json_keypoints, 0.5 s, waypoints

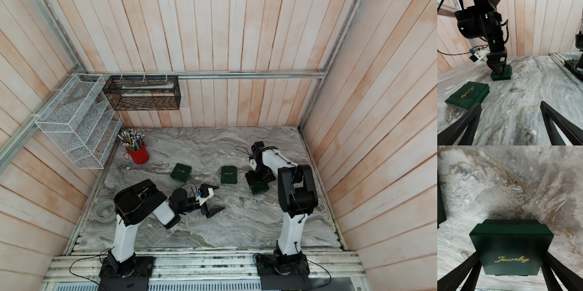R 345 -255 33, -2 0 -100, 24 -97 0, 84. L 253 -62 79, 25 -96 -10, -97 -24 -9, 93. Camera -116 -65 913, 63 0 -78, -1 -100 -1
{"right": {"points": [347.7, -255.0, 152.6, 332.5, -204.9, 32.7, 357.7, -305.9, 32.5]}, "left": {"points": [223.5, 53.7, 91.2, 198.9, -75.5, 73.8, 308.1, -48.2, 83.9]}}

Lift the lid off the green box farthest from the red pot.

{"right": {"points": [347.7, -253.5, 189.4, 334.3, -203.4, 70.0, 354.5, -302.2, 68.9]}, "left": {"points": [223.1, 53.7, 91.1, 198.7, -75.6, 73.7, 308.0, -48.1, 83.9]}}
